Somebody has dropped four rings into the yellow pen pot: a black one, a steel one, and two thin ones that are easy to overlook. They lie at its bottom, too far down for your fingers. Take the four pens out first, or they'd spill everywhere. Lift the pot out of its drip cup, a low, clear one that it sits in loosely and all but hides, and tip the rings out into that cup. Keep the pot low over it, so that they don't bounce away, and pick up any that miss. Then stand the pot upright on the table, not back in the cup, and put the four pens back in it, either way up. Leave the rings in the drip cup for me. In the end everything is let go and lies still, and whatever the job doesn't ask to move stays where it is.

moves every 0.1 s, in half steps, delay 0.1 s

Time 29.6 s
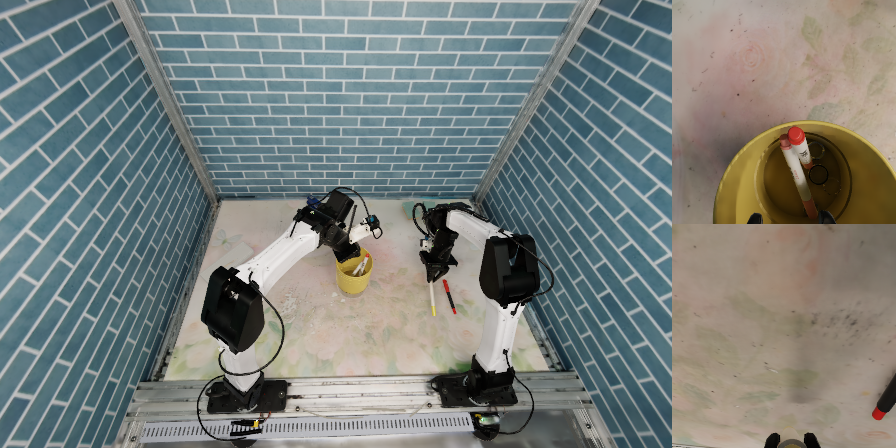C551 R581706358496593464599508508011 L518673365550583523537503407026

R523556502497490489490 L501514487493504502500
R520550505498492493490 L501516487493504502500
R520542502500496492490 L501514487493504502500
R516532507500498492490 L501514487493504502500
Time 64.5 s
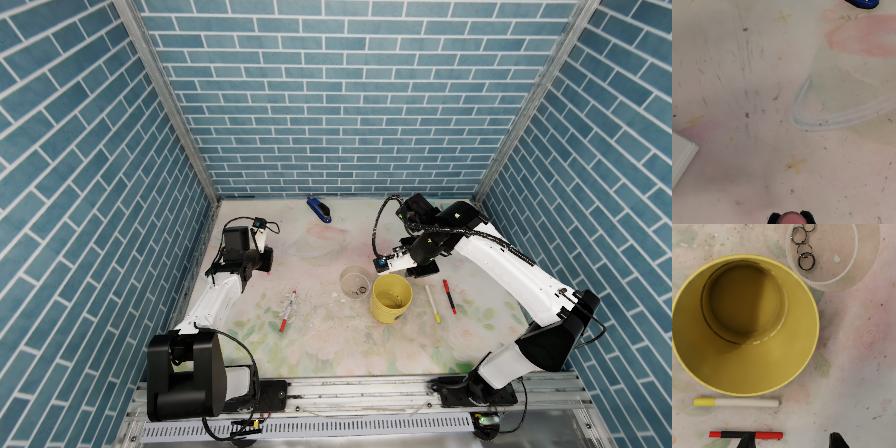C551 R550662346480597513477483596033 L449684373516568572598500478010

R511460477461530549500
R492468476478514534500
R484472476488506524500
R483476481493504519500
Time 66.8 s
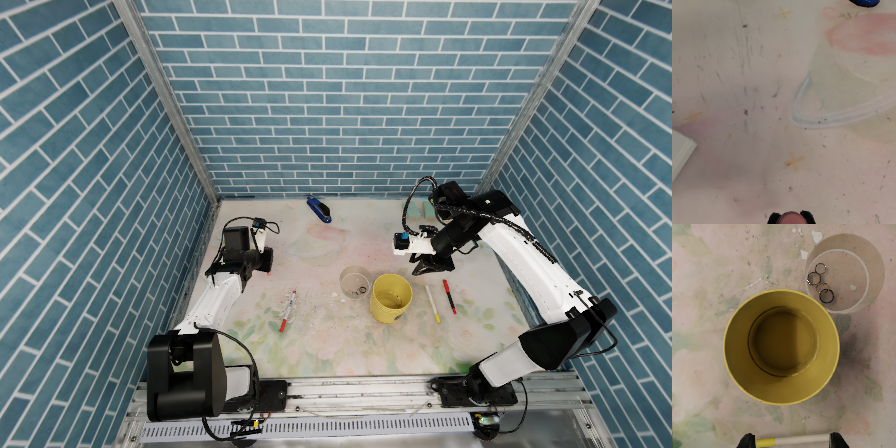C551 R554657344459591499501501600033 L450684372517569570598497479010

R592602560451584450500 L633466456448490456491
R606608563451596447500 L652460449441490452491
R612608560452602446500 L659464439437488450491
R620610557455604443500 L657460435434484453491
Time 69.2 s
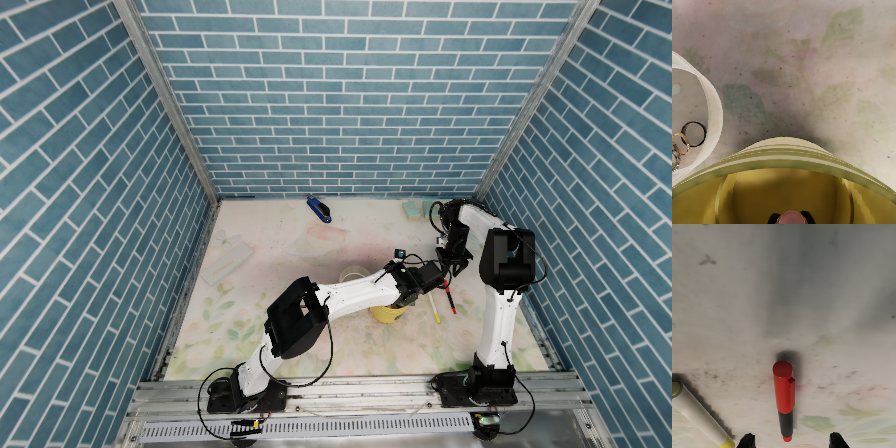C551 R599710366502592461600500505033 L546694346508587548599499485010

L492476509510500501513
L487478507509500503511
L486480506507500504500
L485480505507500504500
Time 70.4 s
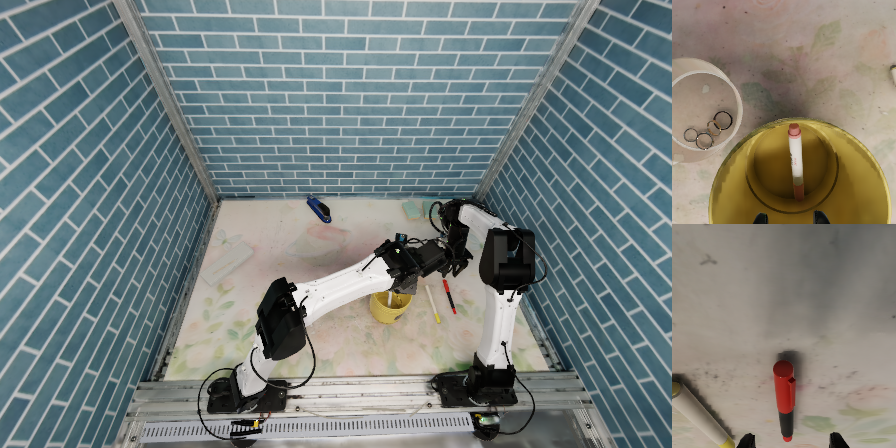C551 R599710366502592461600500505033 L540674344511591540598497480021

L324548492428514526500
L340576485428516526505
L351588485430516524505
L353588489433516521506
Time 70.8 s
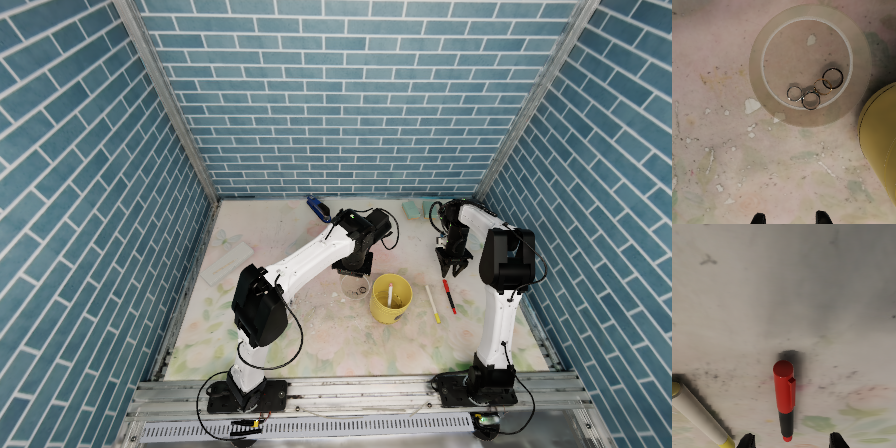C551 R599710366502592461600500505033 L511679350500599512598503481024

L351590493434516520500
L354596490432516516505
L355600486431516511500
L374610498441512504505
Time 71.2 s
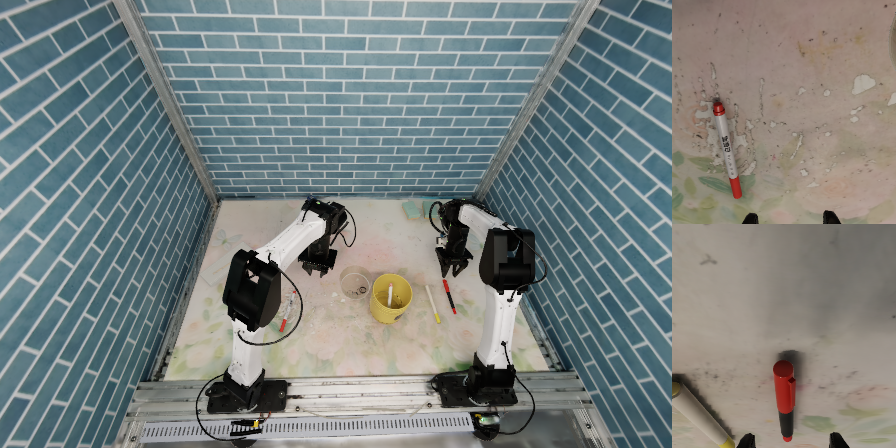C551 R599710366502592461600500505033 L485690355490599487597507478030

L394618515452508495500
L436600489462508494500
L471580464470508494500
L499544458480508495500
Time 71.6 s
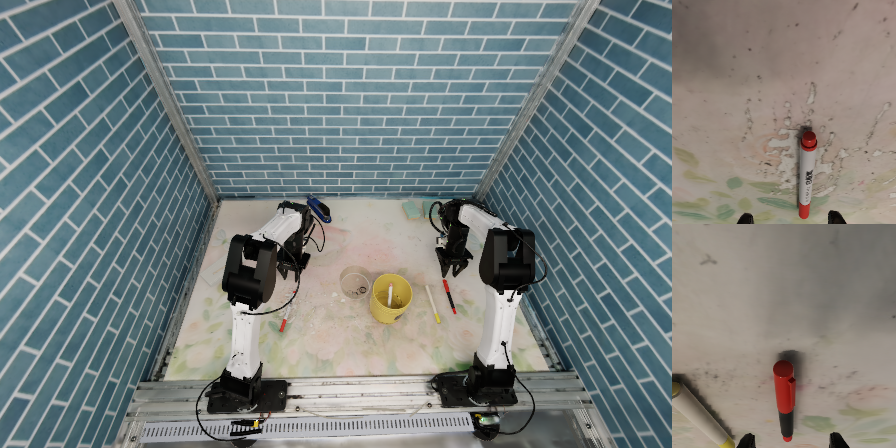C551 R599710366502592461600500505033 L466706358488594468597504477034

L512520470489506495500
L515506484494502494500
L515504484491502495500
L514500483491500495500
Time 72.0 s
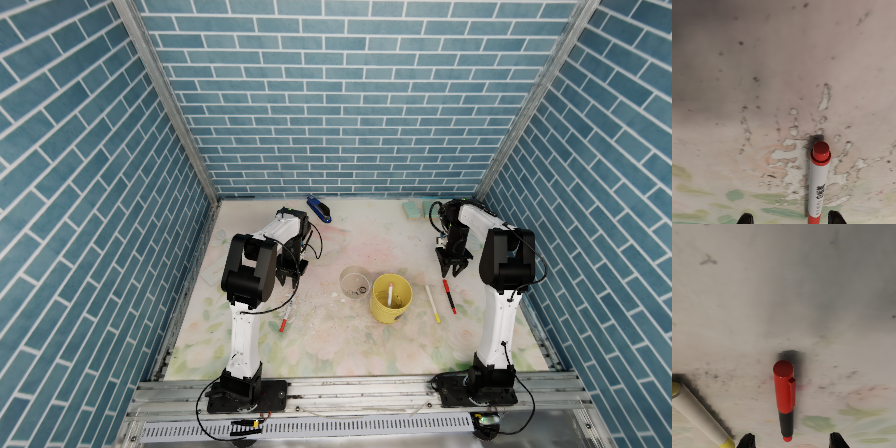C551 R599710366502592461600500505033 L465710356488593466596503474034

L515498481490500496500
L515498481490500496500
L512498481491500497500
L508498483491500497500
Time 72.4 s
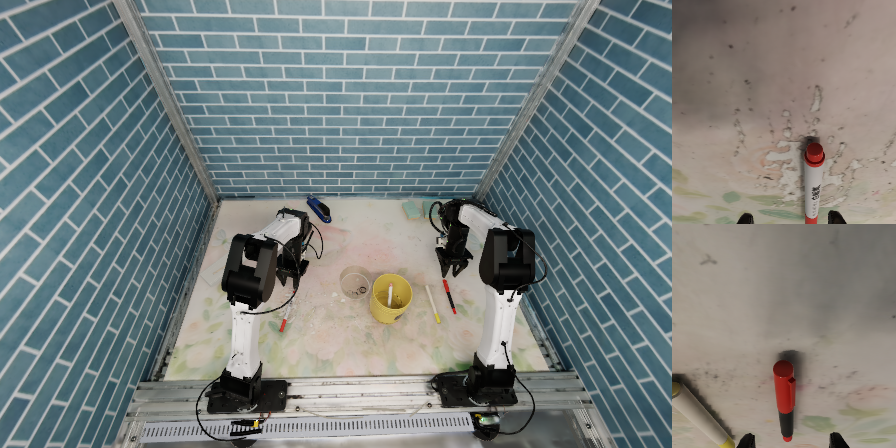C551 R599710366502592461600500505033 L466710355489593466596502473034

L503500486493498499500
L498500490494498500500
L498502493
L498502496
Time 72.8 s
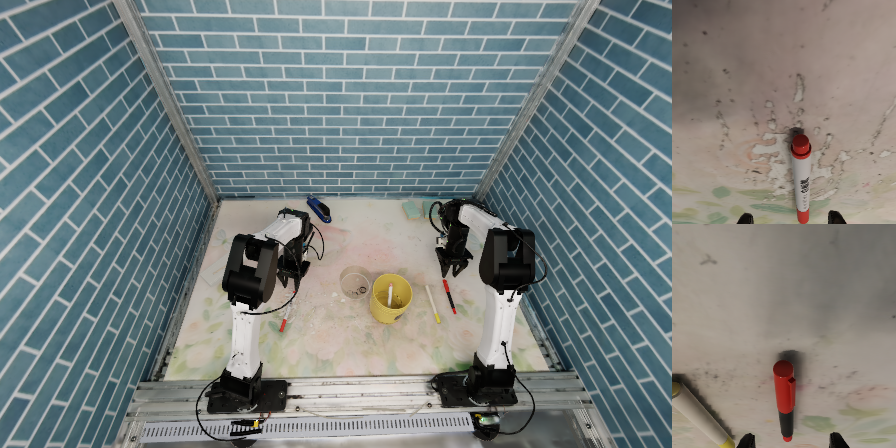C551 R599710366502592461600500505033 L467709354490593463596500473034

L497502497
L499504499
L499504499
hold
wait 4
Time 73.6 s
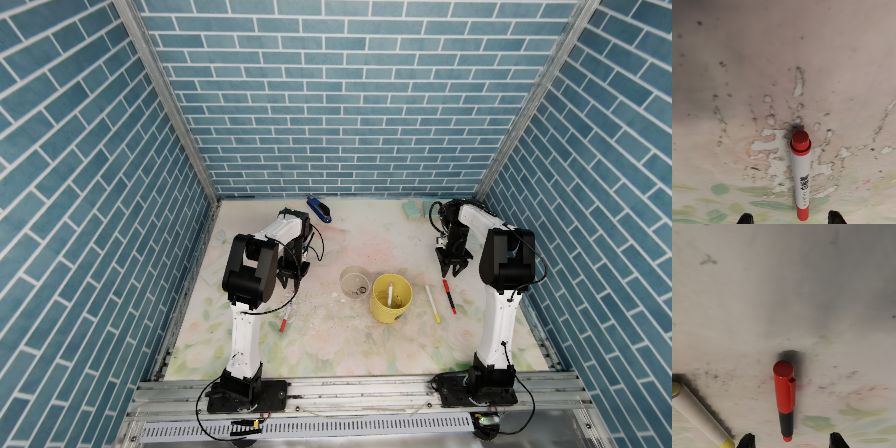C551 R599710366502592461600500505033 L467709353490592462596500473034

R499522501 L510522504503492500500
R499544504503500500500 L521540507503484500500
R499552499 L518552501503486500500
R496554496503498500500 L514556497503490500500
R497544500 L507548496501494499500
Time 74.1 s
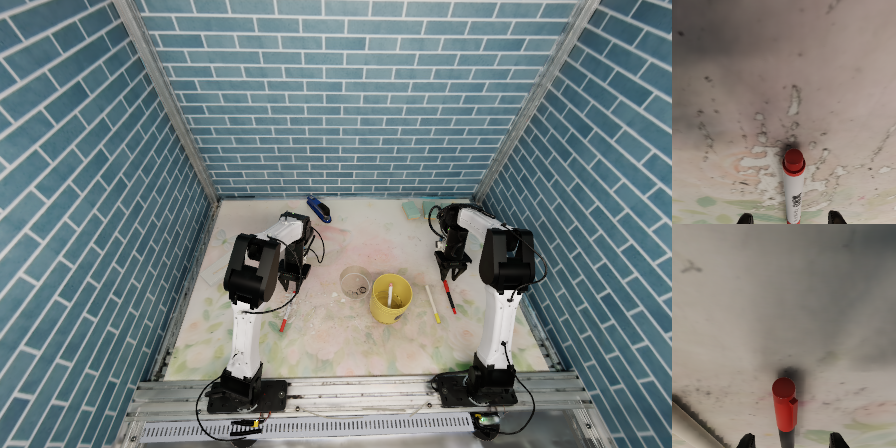C551 R599714364503592460600500506033 L468713352491592461598501478034

R497534503 L506538500
R500526506503500500500 L506528506
R502522504 L504524504
R502516504501500501488 L504518507503498500487
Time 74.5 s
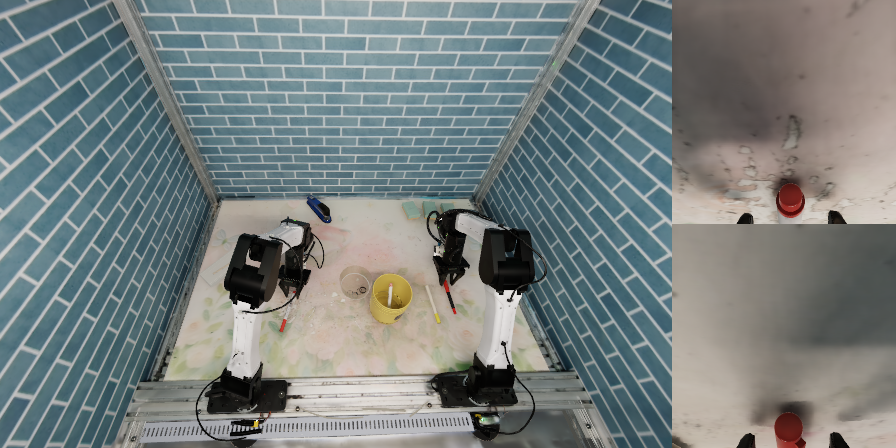C551 R599718363503592460600500506033 L468718350491592461598501480034

R502514504500500500488 L506514508503498500487
R501512501500500500493 L506512508503498500493
R503512503 L506510508
R502512504 L504510507
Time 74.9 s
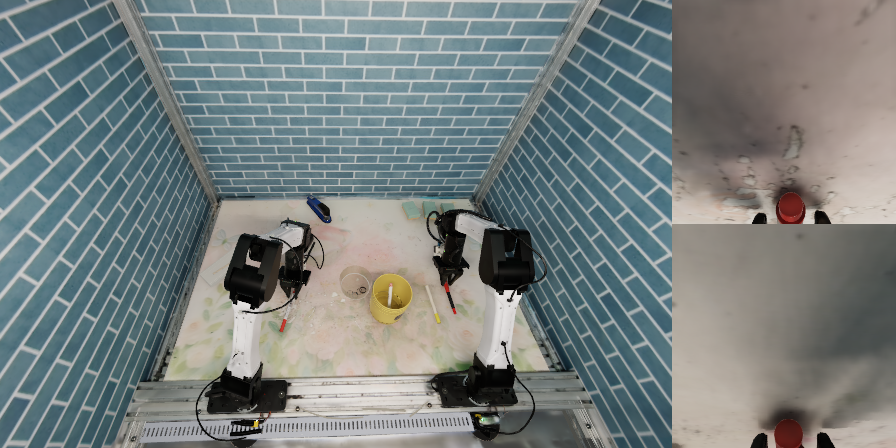C551 R599719363503592461600500506022 L468718350491592461598501480022

R501510501 L504510507
R501508501 L504510507
R501508499 L504506504
R501508499 L503506506
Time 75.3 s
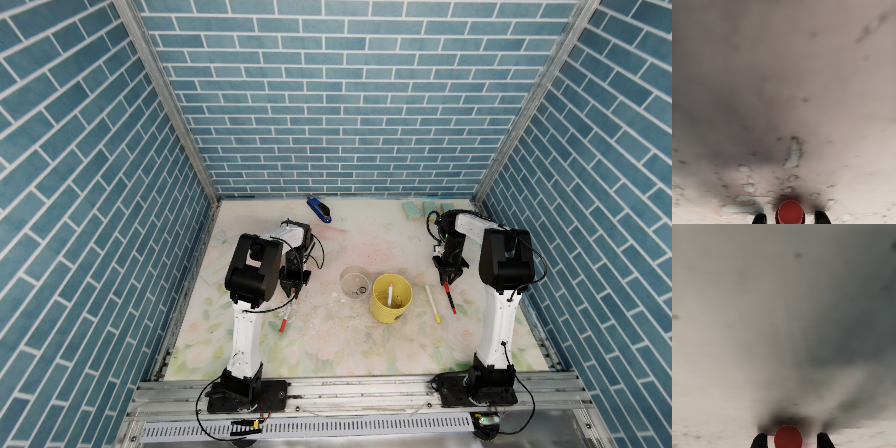C551 R599719364503592462600499506022 L468719350491592461598501481022

R500508497 L503506506
R500506497 L504506504
R500506497 L503506506
R500506497 L503506506
R500504497 L503506506
R500504497 L503506506
R500504497 L503504506
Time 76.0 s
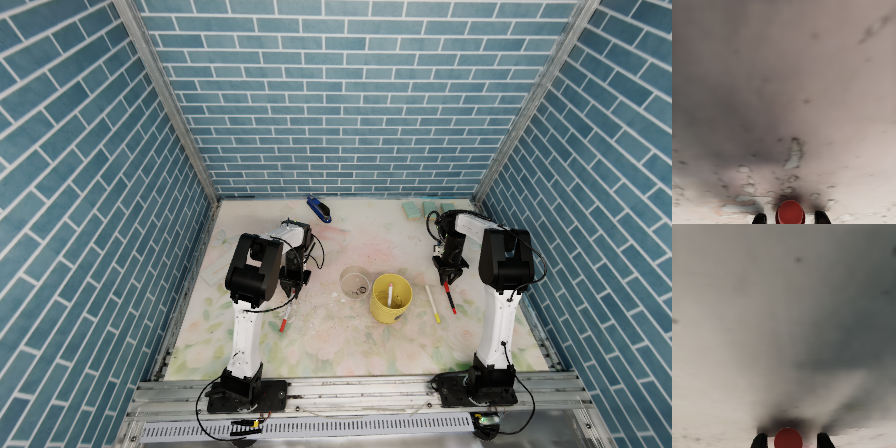C551 R599719364503592462600499506022 L468719350491592461598501481022

R500504497 L504504504
R500504497 L503506506
R501504499 L503506506
R500504497 L503506506
R500504497497500500477 L503506506503500497477
R499504499499500501477 L503506506503502497477
R500504500500500500490 L496504504503502500491
R499504501500500500490 L494504506501502501491
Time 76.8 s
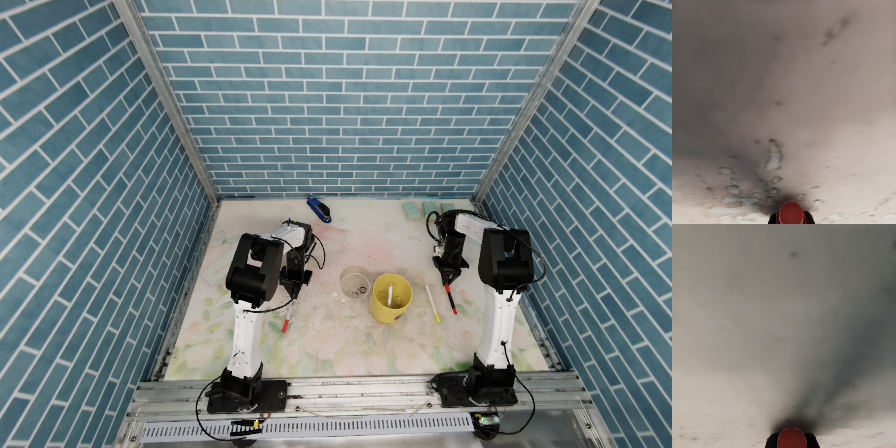C551 R599719364503592461600499506010 L469719350493592461598500481009

R499504501500500500490 L493504504501500501491
R500504500 L494504506
R500504500 L494504506
R500504500 L494504506
R500504500 L494504506
R499504501 L494504506
R499504501 L494504506
R500504500 L494504506
R500504500 L494504506
R500504500 L494504506
R500504500 L494504506
R500504500 L496504504
R500504500 L494504506
R500504500 L494504506
R500502500 L503460511504492498491
R500498500 L513416518504484496491
L543374522508468489491
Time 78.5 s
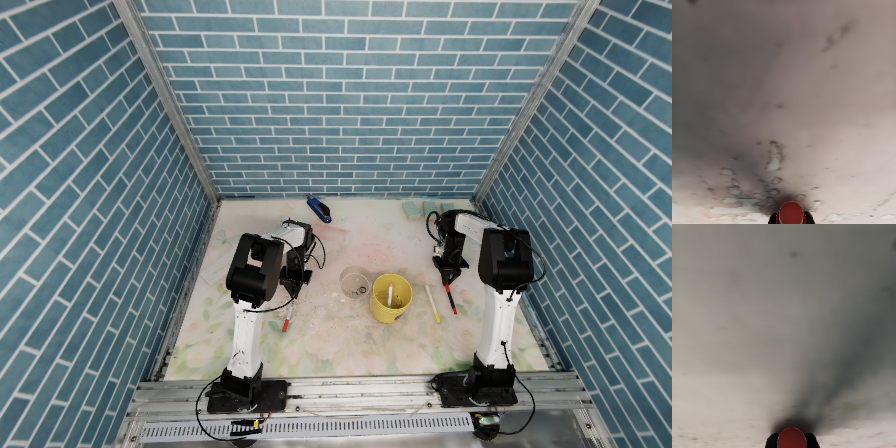C551 R599719364503592461600499506010 L470718352493592462598500482009

L568340507508454483491
L592326483505448477491
L607314472507446473491
L615314469506446467491
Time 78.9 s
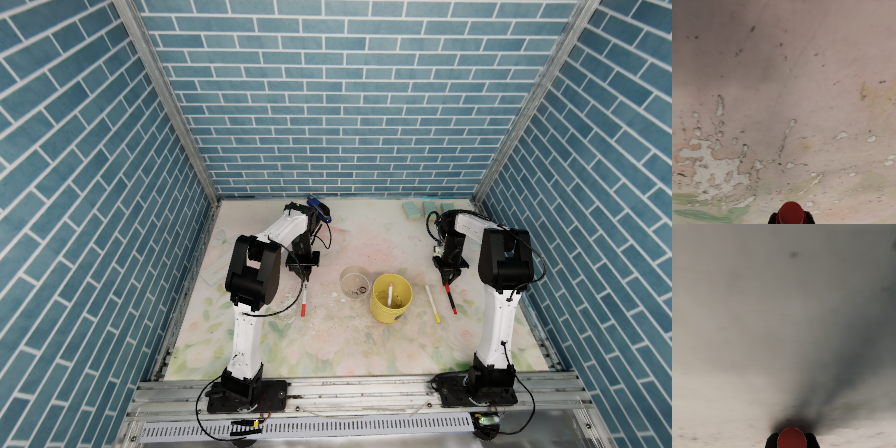C551 R599719364503592461600499506010 L482702359508595471600491500009

L614318468505444466491
L616324478511446463491
L620326490518448459491
L612336499528454465491
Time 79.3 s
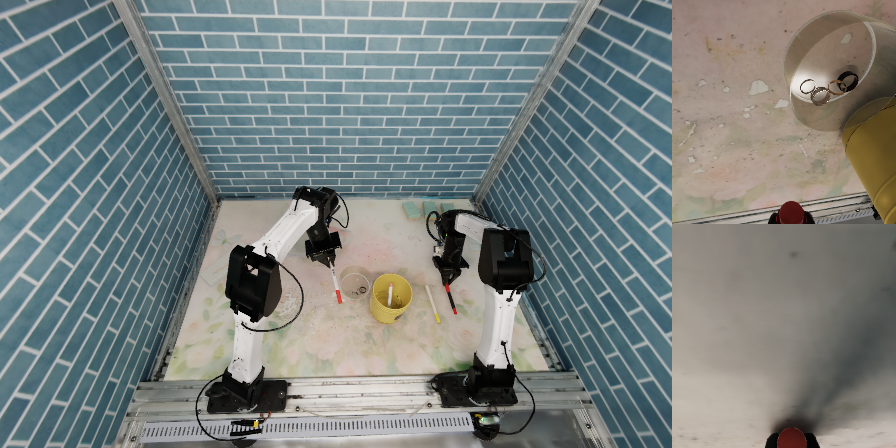C551 R599719364503592461600499506010 L503680360530594484594474521009

L602346509539456474491
L596366512556468488491
L591382515572478500491
L574426507578494520491
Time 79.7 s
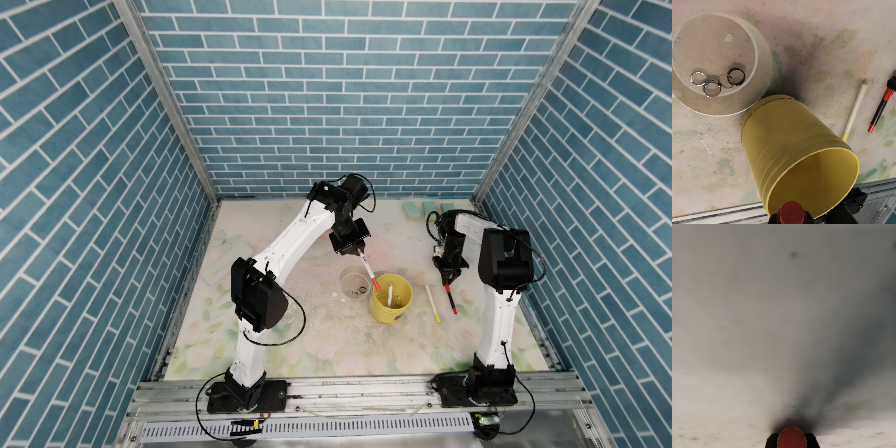C551 R599719364503592461600499506011 L523664359540591506587460527009

L557462504580506535491
L537484505580512546491
L527498507580516555491
L516500507582520562491
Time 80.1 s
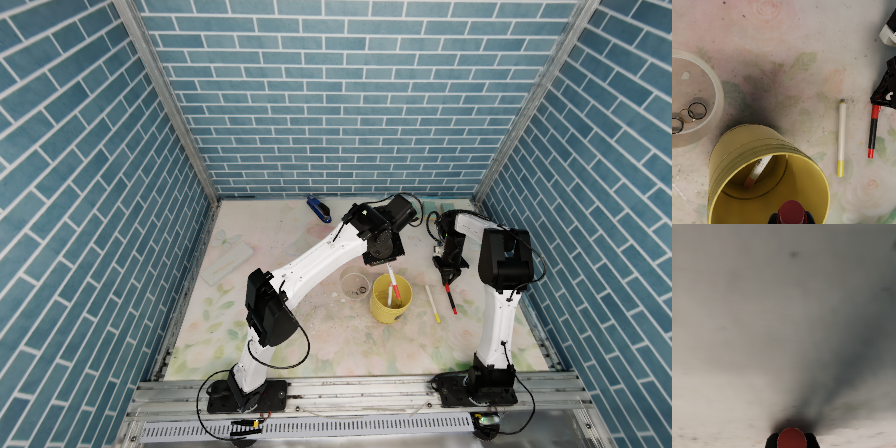C551 R599719364503592461600499506011 L539663354528590533595468506009

L511500508583522566491
L506512506566514544491
L506516506551506519491
L490528510533498504491
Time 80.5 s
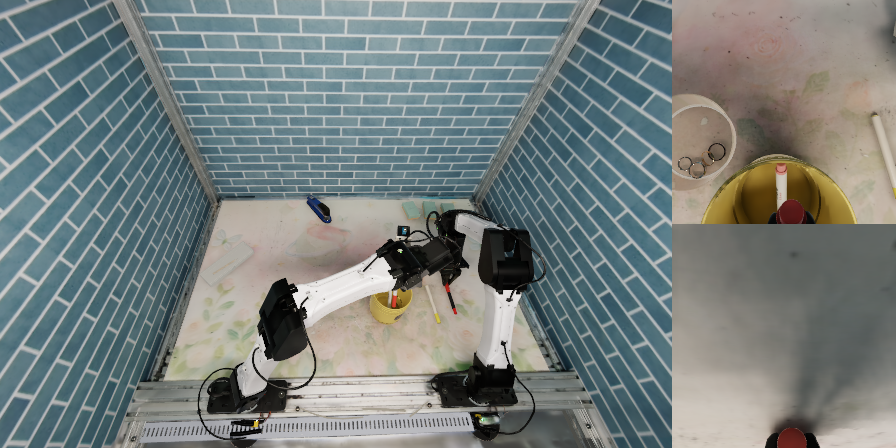C551 R599719364503592461600499506011 L547672348512582557599496486009

L480522515523494497491
L479500513518494493491
L479488510517496491491
L486480509511498491491
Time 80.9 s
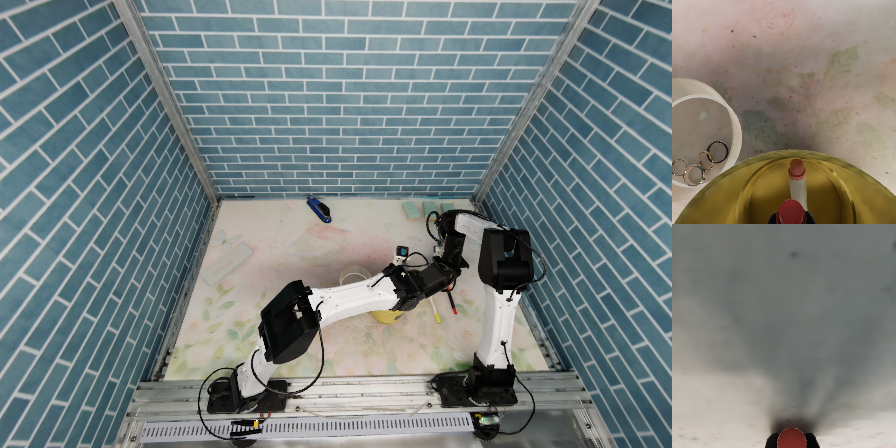C551 R599719364503592461600499506011 L545688346506580560599503485009

L493482504507500493491
R486454509503510508490 L497468506505500491514
R472410515506522517490 L496466504506500494513
R452358509515536525490 L492466503504498496511
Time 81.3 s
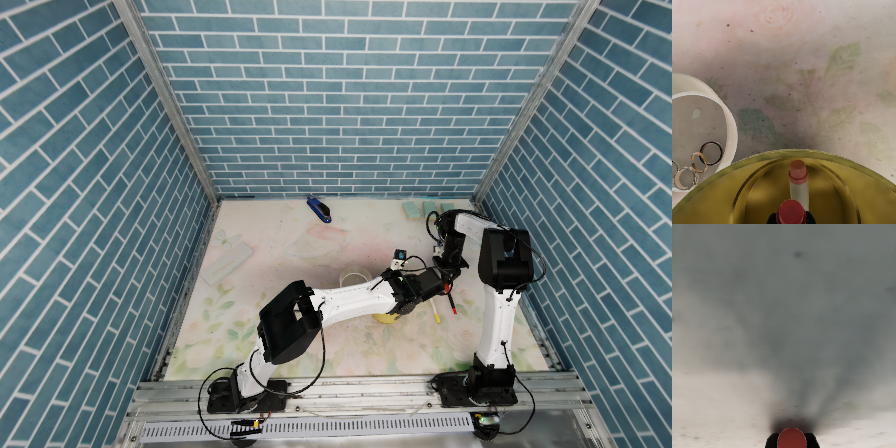C551 R598718364502592460600501505011 L545690346508579560599502485015

R440318496520548531490 L489466503
R424292472525552535490 L472416498507496501500
R410276461529552536490 L455366492511494505500
R403282454529550536490 L468344502508504494500
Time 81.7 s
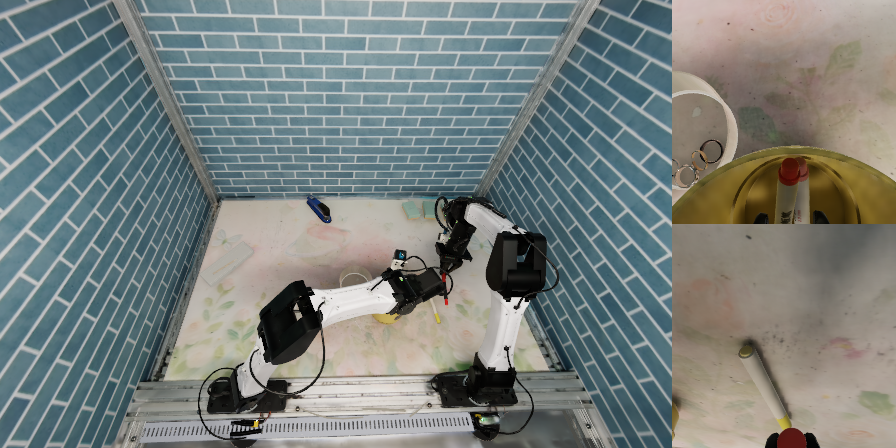C551 R590699364483594470598514487011 L545689346507580560599503485021

R403294448528548538490 L482340513507514479500
R400312465533546532490 L421404527497518489500
R402326481542544526490 L364468538489520503500
R405368492552540503490 L320502552490516510500
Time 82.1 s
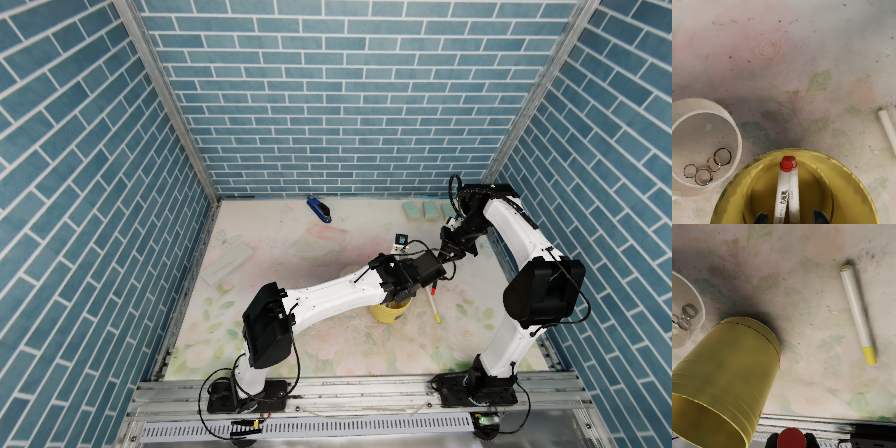C551 R577673359465593489591530470010 L540672347515579560598496480021

R407406496560536483490 L320500555494516506500
R415444496566526469490 L338484553503518497508
R426466502570522462490 L348474554510520493508
R448480511573516459490 L347474555518518493509
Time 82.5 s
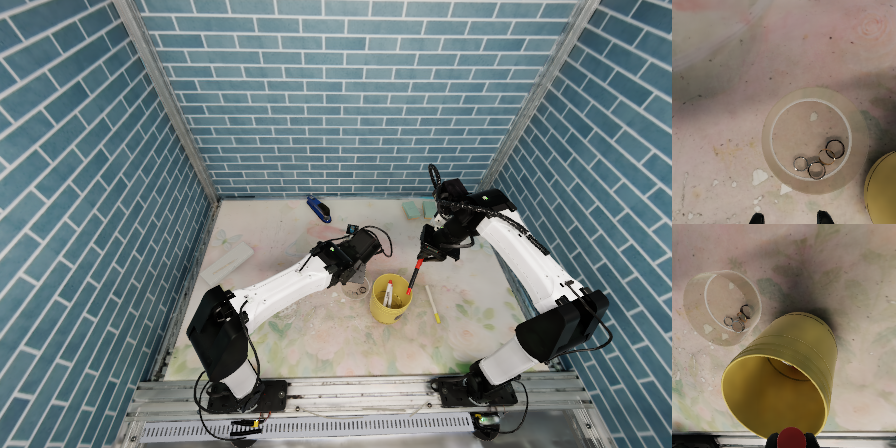C551 R559663353474596511592528473010 L509677355511584553598499480026

R458480518578512459490 L347478555523518494506
R471480522581510459490 L347480555528516497509
R478480523584508462490 L348480557534516496506
R479502522570508479490 L350490555534514499508
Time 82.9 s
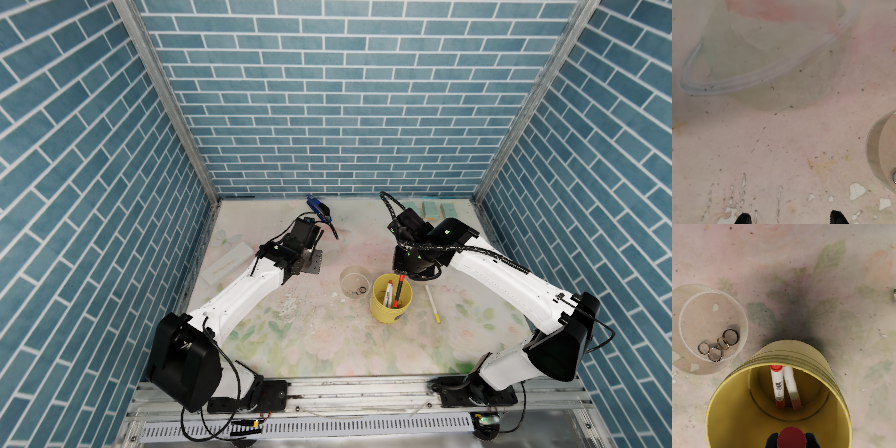C551 R549670348499594535599507485010 L480679364513581557598498481037

R475524517558508495490 L348500554533510501506
R485534516543508508490 L385488539531508499509
R490532513533510512490 L417472526531506499506
R490522513526508514490 L466470518525508499500
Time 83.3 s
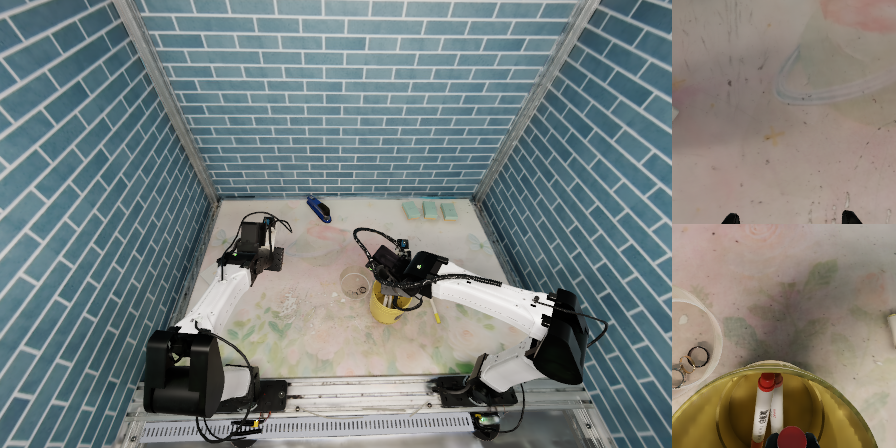C551 R547685346511586549599493489010 L454684369510577563599499486047

R492514511523508514490 L490474516518510501500
R490500516519506512490 L497476511513508501500
R492488517516504510490 L496478507511506503500
R489476520516504510514 L493480507510504501500
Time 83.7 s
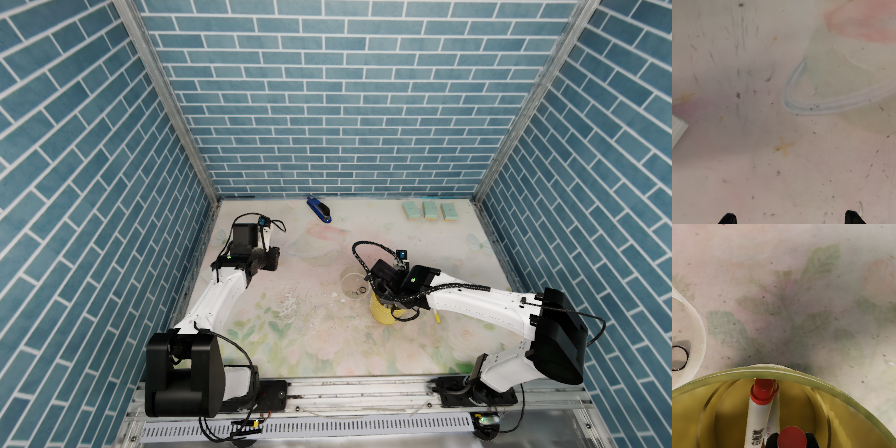C551 R548693345513585551599493487010 L452684371512574566599498483049

R490472519516504510512 L492480506510502501500
R493468516516504510510 L492480506510502501500
R493468516516504510500 L492482506510502501500
R495468514516504510500 L493482504509502503500
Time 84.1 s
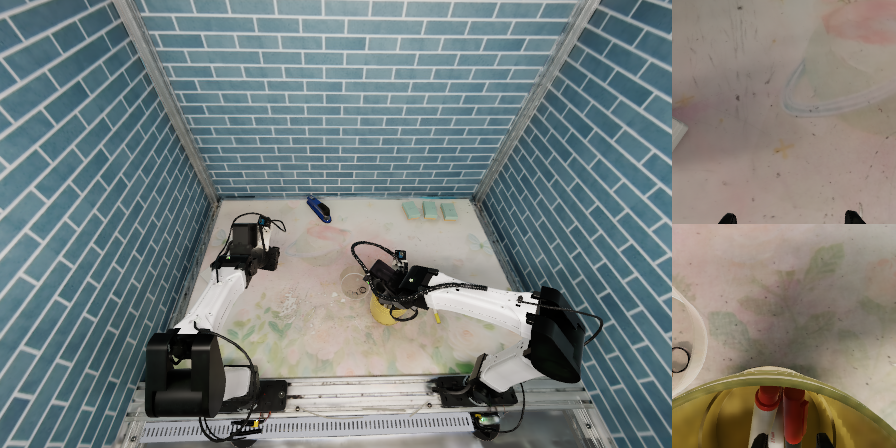C551 R548694345513585551599493487021 L452683371513574567598499483049

R496470513514504508500 L496484502507502501500
R506432494509504505500 L499488499
R518396476503504503500 L499492499
R516398466477494500500
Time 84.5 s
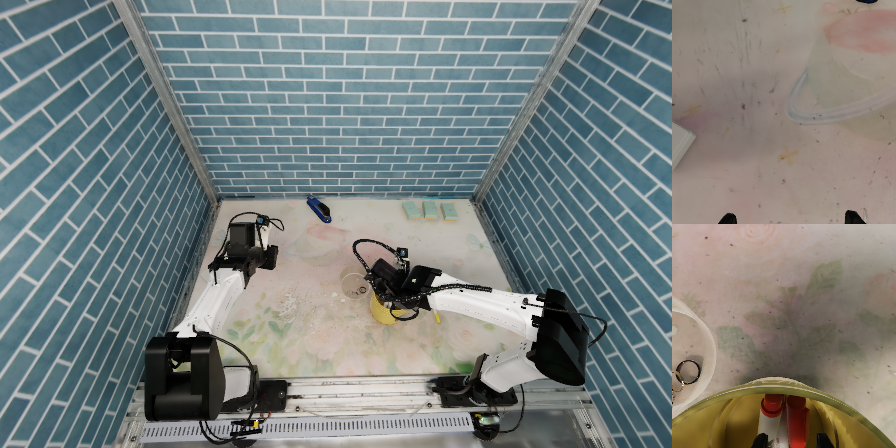C551 R547689346511583555599496486021 L451681371513571569598500482049

R516422460453484497500
R551460485426482493500
R585484510409482491500
R608526535401478491505
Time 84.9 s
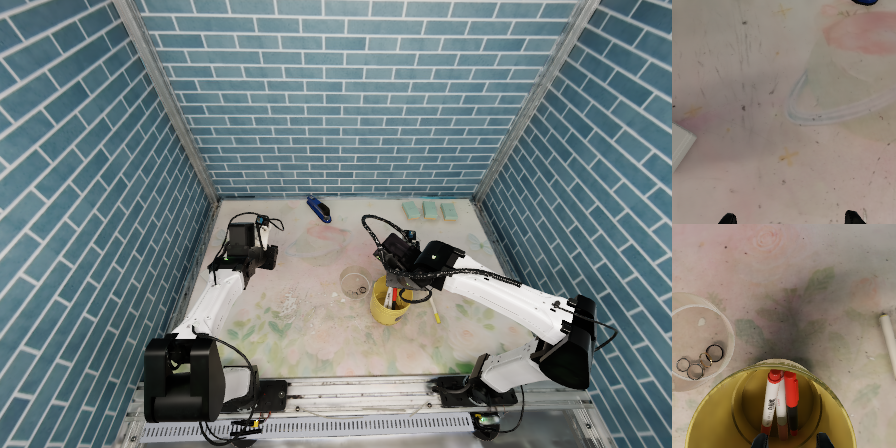C551 R550673348508590543599498487021 L451681371513571569598500481049

R607556539399470495505
R594600524400458503506
R582620518401452513500
R568640527420454520506
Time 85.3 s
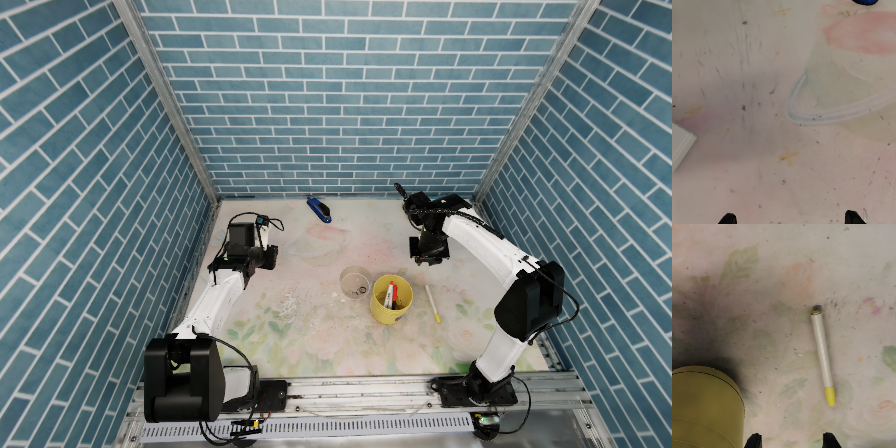C551 R571682360513599500599487493028 L451681371513571569598500481049

R559648545437458525500
R537622502452468524500
R516596460462476519500
R498548448475486515500
